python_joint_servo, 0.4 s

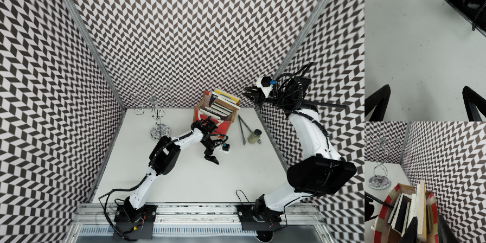R joints -13 99 101 -24 -64 -45, 462 -248 398, 59 79 -17, 77 -49 41, 23. L joints -45 138 114 -49 50 70, 270 -153 78, -43 -66 -61, -84 54 0, 93. Camera -42 64 796, 63 1 -78, 0 -100 -1
right.servo_j([-0.220, 1.722, 1.767, -0.422, -1.115, -0.779])
right.gripper.move(0.023)
left.servo_j([-0.792, 2.409, 1.983, -0.856, 0.870, 1.219])
left.gripper.move(0.093)

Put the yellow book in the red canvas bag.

right.servo_j([-0.218, 1.699, 1.767, -0.421, -1.129, -0.744])
right.gripper.move(0.024)
